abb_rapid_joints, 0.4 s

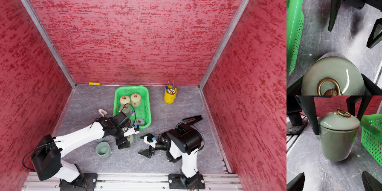R joints 29 113 11 83 -54 -15, 189 -45 60, 9 97 -22, 100 -9 -1, 88. L joints -45 89 63 -47 12 25, 208 44 109, 5 -35 -94, -95 -30 6, 82. Camera -96 -51 923, 62 0 -78, 1 -100 1
T_ROB_R: MoveAbsJ [29.2,113.1,10.8,82.6,-53.6,-14.6], vmax, fine, tool0;
T_ROB_R: g_MoveTo 87.8;
T_ROB_L: MoveAbsJ [-45.1,89.0,62.8,-46.8,12.1,24.7], vmax, fine, tool0;
T_ROB_L: g_MoveTo 82.1;

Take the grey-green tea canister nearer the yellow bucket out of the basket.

T_ROB_R: g_MoveTo 88.6;
T_ROB_L: MoveAbsJ [-45.2,85.0,54.1,-34.9,13.1,25.3], vmax, fine, tool0;
T_ROB_L: g_MoveTo 41.1;
